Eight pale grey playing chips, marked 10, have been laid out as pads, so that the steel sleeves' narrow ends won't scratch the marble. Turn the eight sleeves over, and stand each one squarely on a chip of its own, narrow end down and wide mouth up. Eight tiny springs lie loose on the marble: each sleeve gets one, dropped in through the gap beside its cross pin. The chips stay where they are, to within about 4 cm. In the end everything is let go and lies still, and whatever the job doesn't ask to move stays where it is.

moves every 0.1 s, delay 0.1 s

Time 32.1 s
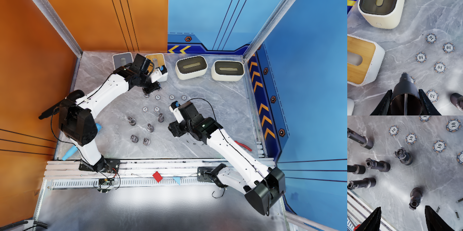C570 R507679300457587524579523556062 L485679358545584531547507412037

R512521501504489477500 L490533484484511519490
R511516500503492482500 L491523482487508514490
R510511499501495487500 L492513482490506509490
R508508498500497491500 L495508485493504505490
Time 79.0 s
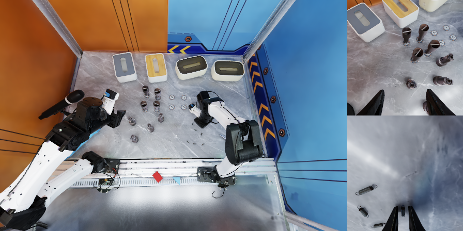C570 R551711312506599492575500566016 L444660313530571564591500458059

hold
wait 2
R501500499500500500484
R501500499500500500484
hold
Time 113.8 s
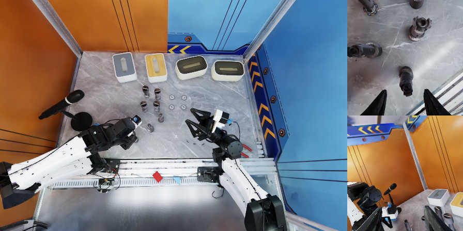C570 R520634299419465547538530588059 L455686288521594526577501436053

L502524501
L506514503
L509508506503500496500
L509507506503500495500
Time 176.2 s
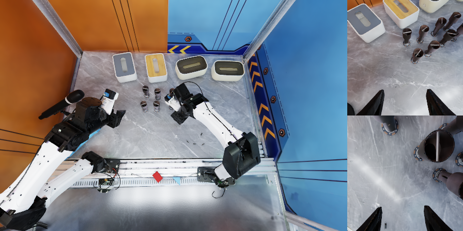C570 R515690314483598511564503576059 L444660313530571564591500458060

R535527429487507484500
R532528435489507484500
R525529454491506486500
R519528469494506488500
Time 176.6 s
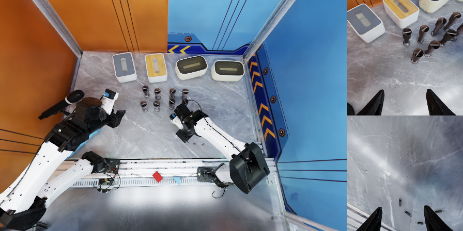C570 R525700292497600497568504573059 L444660313530571564591500458060

R512520487497505492500
R507516495498504494500
R505510498499502495500
R505506498499501496500
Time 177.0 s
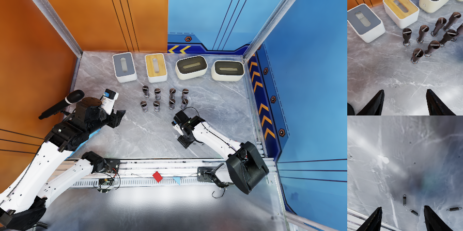C570 R528706287503600493571503570059 L444660313530571564591500458060

R506504497499501496500
R506503496498501496500
R506503496498501495500
R506503495498500495500
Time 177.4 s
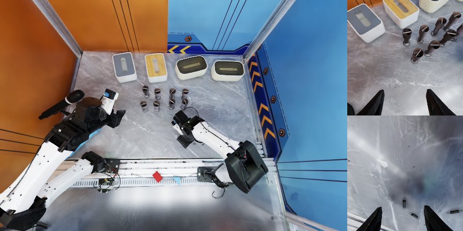C570 R527707287503600494571502570059 L444660313530571564591500458060

R506502495498500496500
R505501496498500497500
R504500496
R503500497
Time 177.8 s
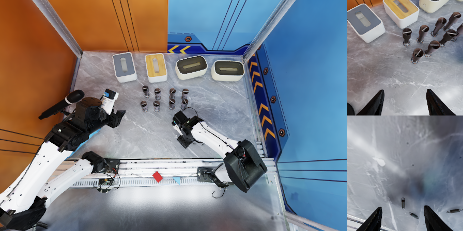C570 R528707287505600494572500570059 L444660313530571564591500458060

R502500498
hold
hold
hold
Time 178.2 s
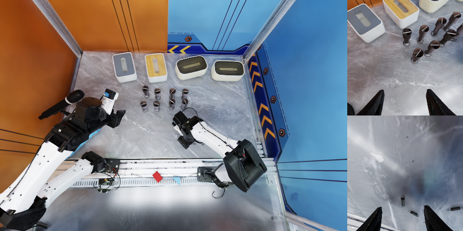C570 R529708286507599492572500570059 L444660313530571564591500458060

hold
R499503501500500500460
R499506500500500500460
R499507501500500501474
R499508501
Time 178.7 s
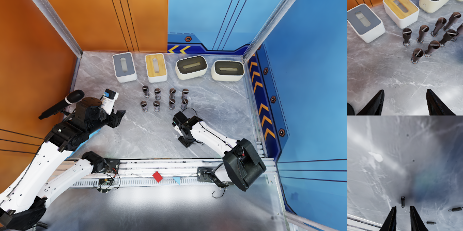C570 R529708286508599491572500570019 L444660313530571564591500458060

R498509503
R497509503
R496507504
R496504504
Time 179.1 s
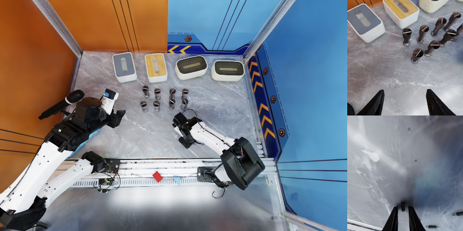C570 R530711285508599491572501570016 L444660313530571564591500458060

R496502505
R497502504
R497501503
R497501503
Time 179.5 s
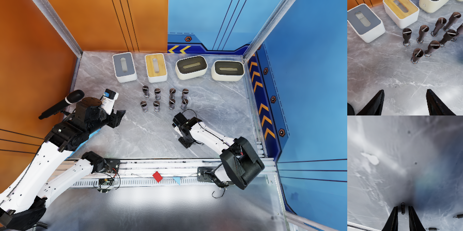C570 R530711285508599491572500570016 L444660313530571564591500458060

R497501502
R498501502
hold
hold
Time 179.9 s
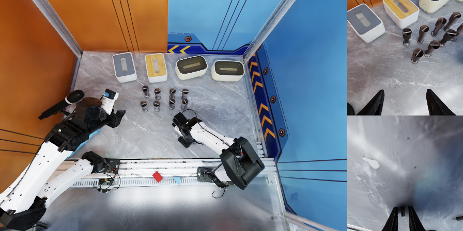C570 R529711286507599493572500570016 L444660313530571564591500458060

hold
hold
hold
R500500499500500499484
R500500499500500499484
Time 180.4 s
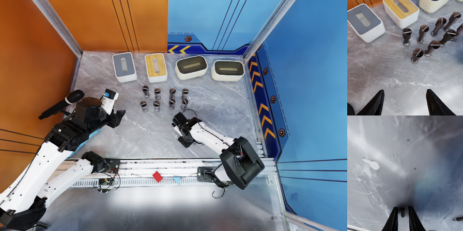C570 R529711286507600493572500570010 L444660313530571564591500458060

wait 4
R500494499
R500488500
R500473511
R499458523
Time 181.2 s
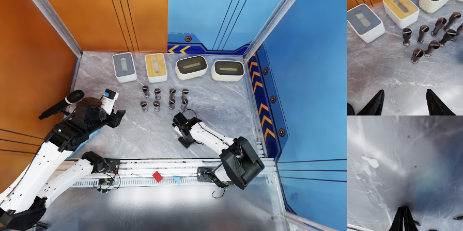C570 R529711286508599492572500570004 L444660313530571564591500458060

R496449540511504508497
R500450546519507514497
R503454547525509517497
R498453554531510520497
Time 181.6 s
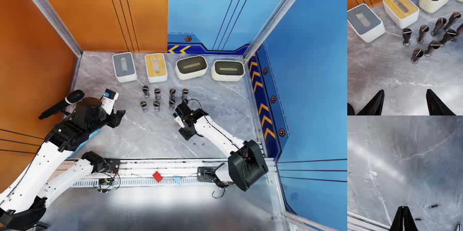C570 R528698297500600502576499565004 L444660313530571564591500458060

R493455561534510521497
R491456564535510522497
R491455567537511522497
R490451569539512523497
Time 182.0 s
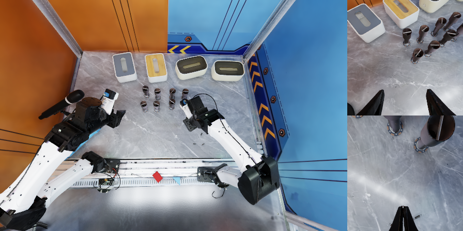C570 R529688312484594530583496555004 L444660313530571564591500458060

R489447572541512523497
R489442574543512523497
R490441578545512523497
R492441580546512522497
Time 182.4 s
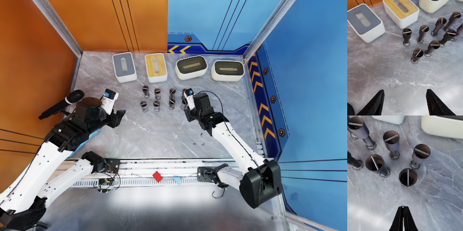C570 R526680329473576559590497544004 L444660313530571564591500458060

R494463576537510517497
R497483570528507512497
R499496550520505508497
R500498532517503507497
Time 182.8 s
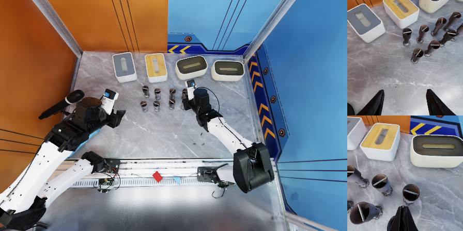C570 R524681347471557576593499536004 L444660313530571564591500458060

R498488520516502506497
R499484515514501505497
R500480514512501505497
R500479512511501504497
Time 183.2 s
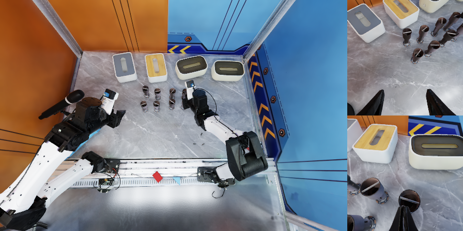C570 R524686351470553580594500535004 L444660313530571564591500458060

R501481510509501504497
R501483509508501503497
R501484508507501503497
R501484508507501503497
